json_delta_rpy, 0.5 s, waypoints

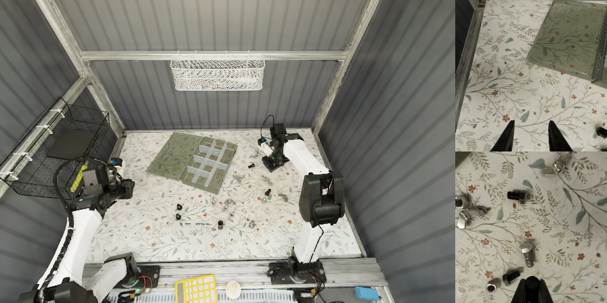R 405 -251 116, 25 8 -96, 48 -87 5, 13. L 294 342 169, 70 0 -72, 0 -100 0, 35. Camera -124 -50 874, 63 -1 -77, -2 -100 -1

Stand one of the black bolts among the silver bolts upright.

{"right": {"position": {"x": 62.6, "y": -43.5, "z": 41.4}, "rotation": {"roll": 20.9, "pitch": -32.4, "yaw": -16.9}, "grip": 0.00}, "left": {"position": {"x": 0.5, "y": -0.5, "z": 0.1}, "rotation": {"roll": 0.3, "pitch": -0.4, "yaw": -0.4}}}
